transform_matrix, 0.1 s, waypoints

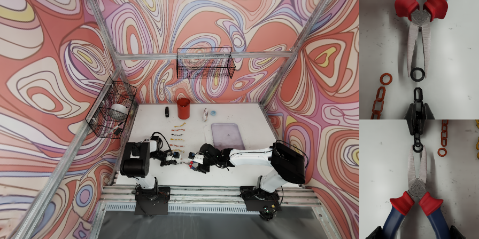R 153 43 43, 11 58 -81, 98 -20 -1, 67. L 180 179 14, -11 -69 -71, -99 16 0, 9. Camera -154 115 880, 63 3 -78, 0 -100 -4
right matrix: 0.165 0.981 0.106 0.153 0.791 -0.196 0.580 0.043 0.590 -0.012 -0.808 0.043; gripper: 0.067
left matrix: -0.110 -0.988 -0.112 0.180 -0.702 0.157 -0.694 0.179 0.703 0.002 -0.711 0.014; gripper: 0.009

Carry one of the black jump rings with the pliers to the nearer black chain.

right matrix: 0.161 0.980 0.118 0.152 0.790 -0.200 0.579 0.045 0.591 0.000 -0.806 0.030; gripper: 0.060
left matrix: -0.109 -0.987 -0.121 0.181 -0.702 0.162 -0.693 0.179 0.704 0.009 -0.711 0.015; gripper: 0.006
